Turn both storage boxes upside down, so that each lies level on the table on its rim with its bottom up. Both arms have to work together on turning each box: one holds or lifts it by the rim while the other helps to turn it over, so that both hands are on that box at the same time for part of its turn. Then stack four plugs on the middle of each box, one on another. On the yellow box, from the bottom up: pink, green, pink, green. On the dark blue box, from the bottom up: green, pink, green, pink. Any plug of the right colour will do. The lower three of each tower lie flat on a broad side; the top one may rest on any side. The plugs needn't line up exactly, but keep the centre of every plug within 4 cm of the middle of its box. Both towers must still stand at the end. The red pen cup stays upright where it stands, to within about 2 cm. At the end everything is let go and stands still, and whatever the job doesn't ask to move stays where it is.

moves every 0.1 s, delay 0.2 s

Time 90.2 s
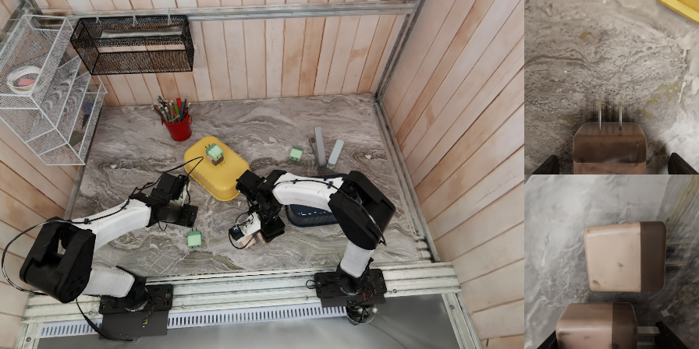C558 R500729340487598486449506586062 L436734358508593537597501477079

R527461516501506500490
R519467513502504501490
R521469514502503501490
R526471515502503501490
R532469520502504501490
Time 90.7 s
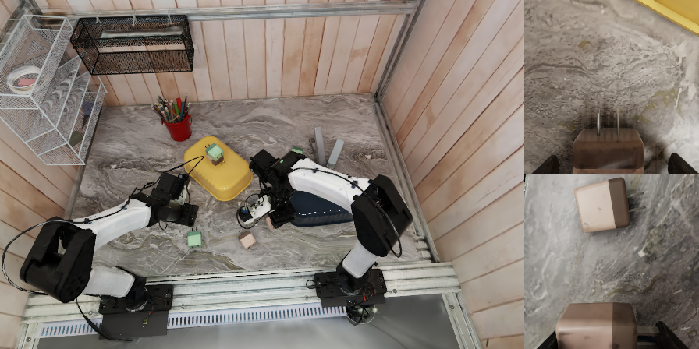C558 R507717346485598487458505591062 L436734359508592538597501476079

R525472517503503502490
R525474515503501502490
R528476516503501502490
R533474520503502502490
R526476517504501502490
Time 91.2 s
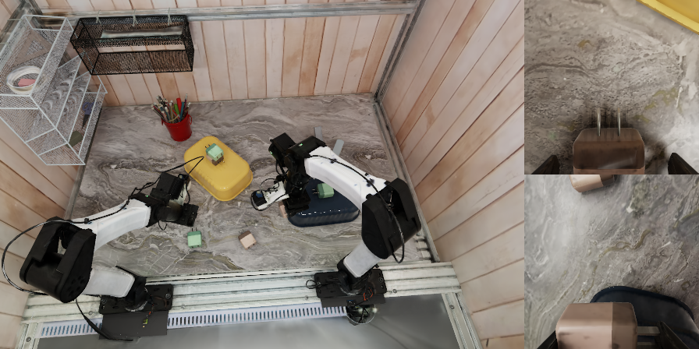C558 R519710352485598488467507594062 L436734359509592538597501475079

R525477516504500502490
R528479516503501502490
R534478520503503502490
R528482517503502501490
R527487516502501501490
